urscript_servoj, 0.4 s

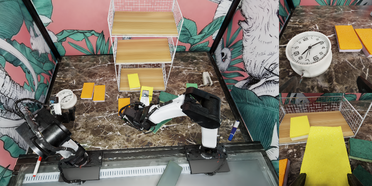R joints 69 109 57 -17 64 66, 267 -25 85, 89 -18 -42, -19 -98 2, 54. L joints 50 78 11 27 47 30, 264 414 66, 89 -10 -43, -10 -99 3, 90. Camera -190 38 838, 57 -4 -82, -6 -100 0
servoj([1.2099, 1.9014, 0.9980, -0.2991, 1.1176, 1.1504]) # right
rq_move(106) # right
servoj([0.8647, 1.3583, 0.1864, 0.4733, 0.8256, 0.5273]) # left
rq_move(8) # left

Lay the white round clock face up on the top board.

servoj([1.2172, 1.9873, 1.1353, -0.1918, 1.0711, 0.9939]) # right
rq_move(218) # right
servoj([0.9520, 1.7052, 0.2035, 0.9306, 1.0013, 0.5141]) # left
rq_move(7) # left
